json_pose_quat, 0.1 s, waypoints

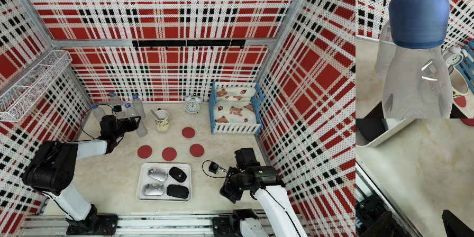R 137 -258 123, 16 22 -96, 85 -53 2, 65. L 486 193 142, 86 -40 -31, -24 -85 46, 57. Camera -49 -60 796, 64 1 -77, 1 -100 0
{"right": {"position": [0.137, -0.258, 0.123], "rotation": [0.059, -0.866, -0.481, -0.123], "gripper": 0.065}, "left": {"position": [0.486, 0.193, 0.142], "rotation": [0.269, 0.808, 0.028, 0.524], "gripper": 0.057}}

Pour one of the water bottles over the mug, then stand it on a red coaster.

{"right": {"position": [0.138, -0.258, 0.123], "rotation": [0.063, -0.866, -0.481, -0.118]}, "left": {"position": [0.467, 0.132, 0.197], "rotation": [0.411, 0.793, 0.164, 0.419], "gripper": 0.018}}
